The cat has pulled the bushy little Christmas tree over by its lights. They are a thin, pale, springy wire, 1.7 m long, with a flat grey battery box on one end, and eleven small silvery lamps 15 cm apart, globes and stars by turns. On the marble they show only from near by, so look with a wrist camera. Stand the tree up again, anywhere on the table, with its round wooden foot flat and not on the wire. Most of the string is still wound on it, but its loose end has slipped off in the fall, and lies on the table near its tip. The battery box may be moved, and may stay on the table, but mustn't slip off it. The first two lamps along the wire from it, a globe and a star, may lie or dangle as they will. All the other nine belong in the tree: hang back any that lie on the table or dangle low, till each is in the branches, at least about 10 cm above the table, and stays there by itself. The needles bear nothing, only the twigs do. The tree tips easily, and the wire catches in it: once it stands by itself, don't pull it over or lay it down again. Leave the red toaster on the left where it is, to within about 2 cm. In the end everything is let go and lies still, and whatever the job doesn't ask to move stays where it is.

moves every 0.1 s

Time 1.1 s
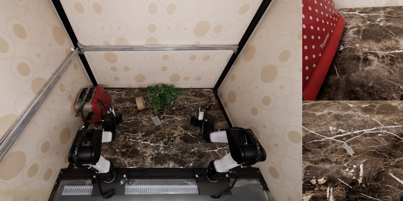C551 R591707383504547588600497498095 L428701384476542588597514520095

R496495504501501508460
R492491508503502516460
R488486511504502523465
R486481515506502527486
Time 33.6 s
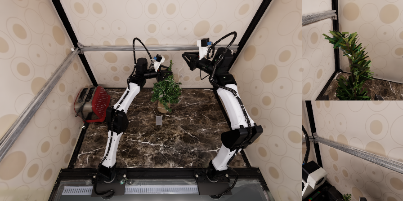C551 R544592408428494570569504572016 L532625414597502525525496403045

R470495488504506500500 L471498493
R470496490504508500500 L460494488
R467499493505509500500 L451482487505500498500
R468499497505511500500 L450476486508500497500
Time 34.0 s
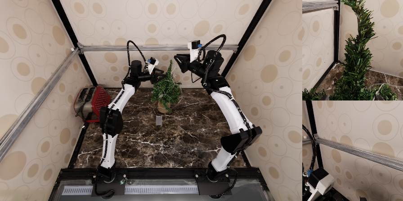C551 R533592405432493573573504569016 L521629412596506526526491404045

R470499501506512501500 L454477484508501497500
R470499504506514501500 L457484484506501499500
R470503509506515501500 L457490485505500500500
R469507513505515500500 L457494486504499501500
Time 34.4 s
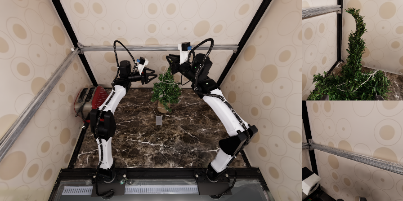C551 R523591403439489579579503561016 L507626409596505528528493404045

R469516520504516498500 L456497486504498502500
R470520523504517497500 L456499487503497503500
R473515521505517497500 L457502487502497503500
R476511520507517497500 L457505488501497504500
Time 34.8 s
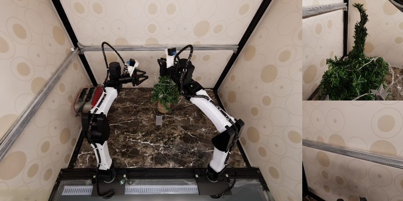C551 R512600409450491586587500550016 L493627406594507532533495406045

R479509520508517497500 L457509488500496504500
R480510520507517496500 L458511488499496505500
R482516520505517495500 L457512487498496505500
R483520520504516494500 L457511487499496505500
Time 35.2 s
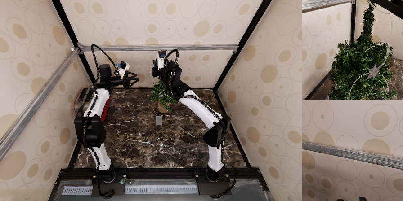C551 R507605415464490593593494536016 L479630404592512538539497408045

R484522519503515493500 L458512487498496504500
R489528519500515491500 L473509489498498503500
R494534519496514489500 L487505491
R496530514495511490500 L498501493
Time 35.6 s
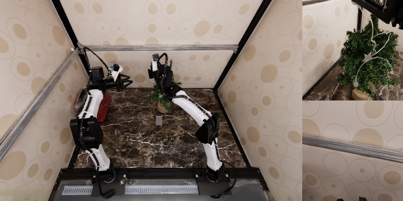C551 R505614421476493597597488523016 L469633403589516542543496410045

R500536513492510488500 L500498494
R503541511489509486500 L500497495
R502541510489508487500 L500496495
R504542509487506487500 L500495496
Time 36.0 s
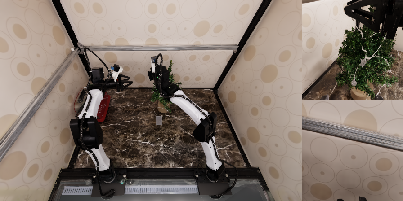C551 R507621424485503599597481516016 L470633402590516541542496409045

R505539507487505488500 L501496497
R506536505488504489500 L500497498
R504530504490503491500
R504528505491502493500
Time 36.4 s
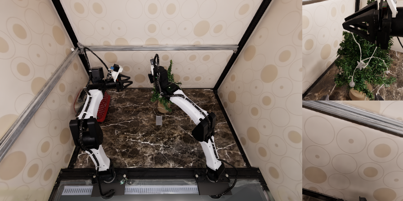C551 R508628424488514598595474515016 L470633401590515540541496409045

R504525505492502494500
R503523505493502495500
R502522505494502496500
R502522505494501496500
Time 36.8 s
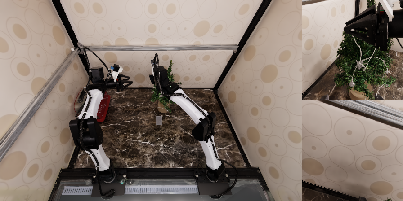C551 R510632425490520597595472515016 L470633401590515540541496409045

R502522504494501496500
R501520504494501496500
R499517504495501497500
R497514503497500498500
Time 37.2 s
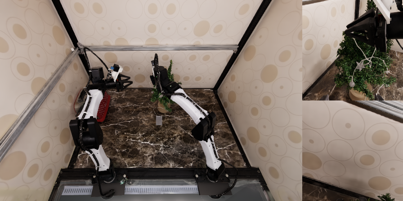C551 R512634425492524597594470516016 L470633401590515540541496409045

R497513503
R497513503
R497513503
R497513503
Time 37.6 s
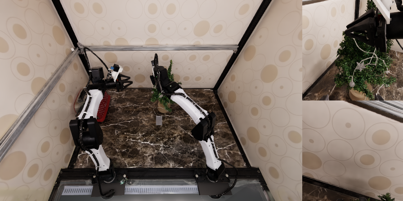C551 R512634425492524597594470516016 L470633401590515540541496409045

R497512503
R497510503
R498506502
hold
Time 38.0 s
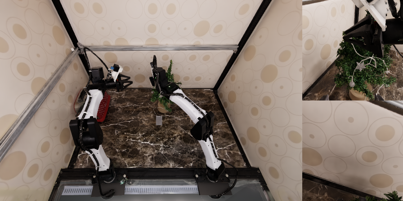C551 R511638426492526596594469516016 L470633401590515540541496409045

R500497500
R500496499
R500496499
R500496500
R500496500
R500496499
R500496499
R500496500
R500496500
R506495501503507501500
R511494502506514502500
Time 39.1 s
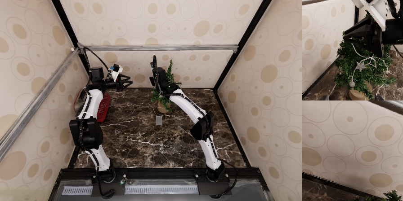C551 R512637426494525597594469514016 L470633401590515540541496409045

R515493502508520502500
R518495504509524502500
R510497501507518501500
R509497499507517501500
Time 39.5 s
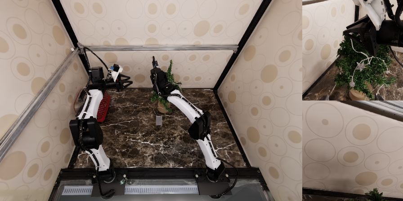C551 R517637428512518598595470493016 L470632401590515540541496409045

R510495498506516502500
R511494499507516502500
R510496499506516502500
R510498498505516501500
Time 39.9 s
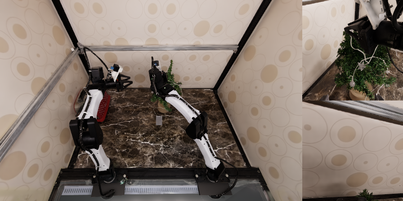C551 R520635429526512596594473478016 L470632401590515540541496409045

R510497497506516501500
R509500496503513499500
R506502495502509499500
R502501496501506499500
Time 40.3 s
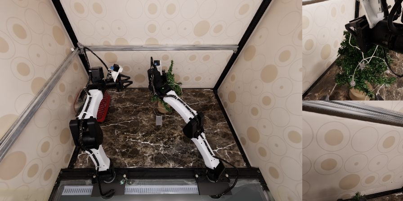C551 R523634429536508593591475467016 L470632401590515540541496409045

R500502496500504498500
R499503497499502498500
R498503497
R498503497
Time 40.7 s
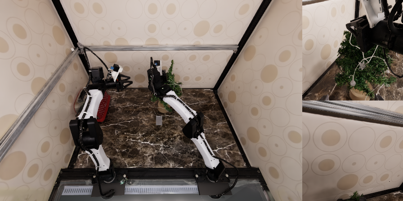C551 R523634428538507592590476465016 L470632401590515540541496409045

R498503498
R498503499
R499503500
R500502501
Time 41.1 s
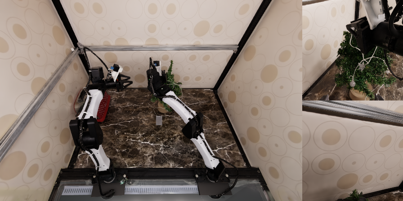C551 R522634428538507592590475464016 L470632401590515540541496409045

hold
hold
hold
R500500500500500500514
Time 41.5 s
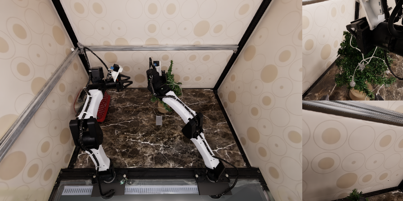C551 R522634428538508592590474465018 L470632401590515540541496409045

R500500500500500500514
R500500500500500500509
hold
hold
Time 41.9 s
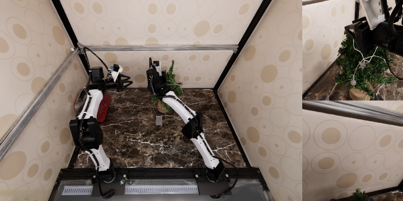C551 R522634428538508592590474465029 L470632401590515540541496409045

hold
hold
hold
hold
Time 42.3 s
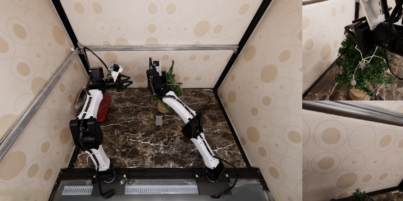C551 R522634428538508592590474465029 L470632401590515540541496409045

hold
R495494488500499502500
R489488475500498504500
R485483464501497505500
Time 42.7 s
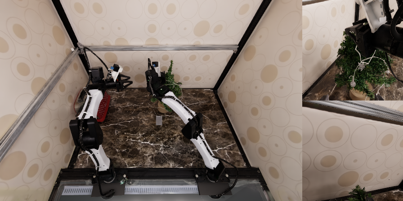C551 R520636425537509593590473467029 L470632401590515540541496409045

R489477454501495507500
R497468450503493510500
R503462451504493512500
R510462452505491515500
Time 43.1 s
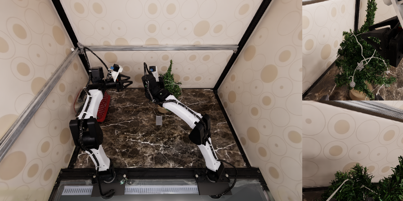C551 R516632411530513595593473474029 L470632401590515540541496409045

R511468454505487516500
R512478457503486515500
R513479459503483515500
R513480459502482516500
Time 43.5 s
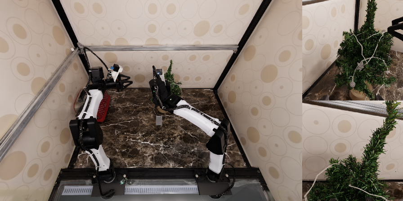C551 R521629398518515597597480486029 L470632401590515540541496409045

R511484463502482514500
R515484465501481514500
R518488466500480513500
R518492470499481511500
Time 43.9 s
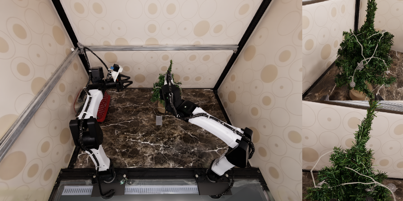C551 R527627386499518598599487503029 L470632401590515540541496409045

R522491472499481510500
R525494476499482509500
R525500478498482507500
R515499483498486505500
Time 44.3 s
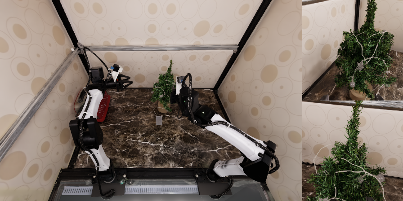C551 R536625380485519597598495517029 L470632401590515540541496409045

R510500485498486504500
R507504486498487502500
R511507486497488501500
R511503486498490502500
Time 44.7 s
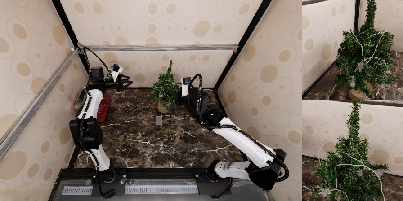C551 R540626377475521594597497526029 L470632401590515540541496409045

R509500487499491502500
R507502488499492502500
R507504489499492501500
R507504489499493501500
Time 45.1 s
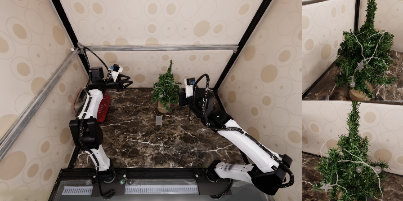C551 R543626375470522593595499531029 L470632401590515540541496409045

R508503489499493501500
R505501490500494501500
R503501492500495501500
R501501493500496501500
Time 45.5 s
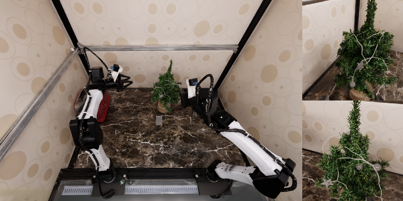C551 R544626374466523591594500535029 L470632401590515540541496409045

R502502494
R503501495
R503500495
R502499496
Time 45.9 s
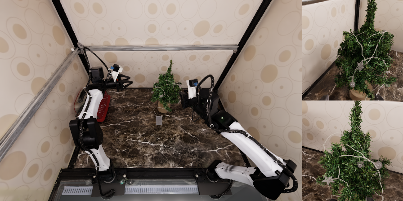C551 R544627373465523591593500536029 L470632401590515540541496409045

R501498497
hold
hold
hold
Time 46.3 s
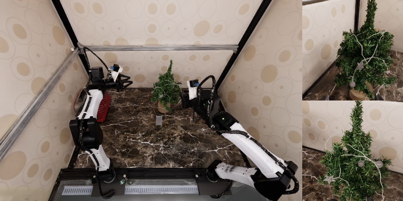C551 R544627372464523590593500537029 L470632401590515540541496409045

hold
hold
hold
hold
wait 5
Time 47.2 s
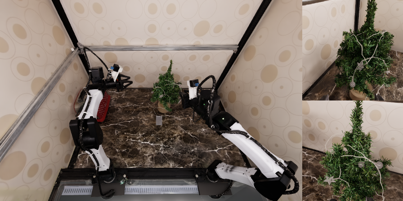C551 R544626372464523591593500537029 L470632401590515540541496409045

hold
hold
hold
hold
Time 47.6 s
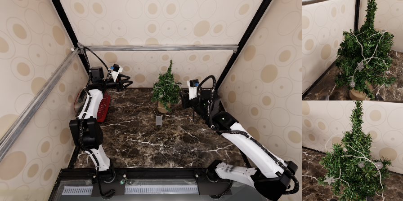C551 R544626372464522591593500537029 L470632401590515540541496409045

done
